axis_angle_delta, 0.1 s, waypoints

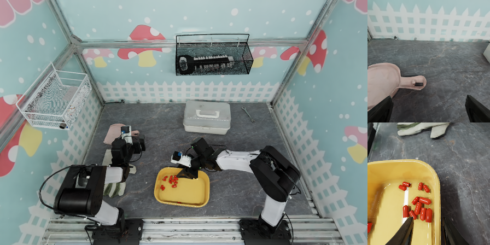R 232 54 59, -6 74 -67, 99 -6 -16, 41. L 393 287 111, 94 -5 -34, -3 -100 6, 89. Camera -117 39 879, 62 -1 -78, 0 -100 1

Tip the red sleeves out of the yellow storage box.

right position: 0.8 0.3 -0.7; rotation: 0.07 -0.45 -0.89 3.1; gripper: 4.0
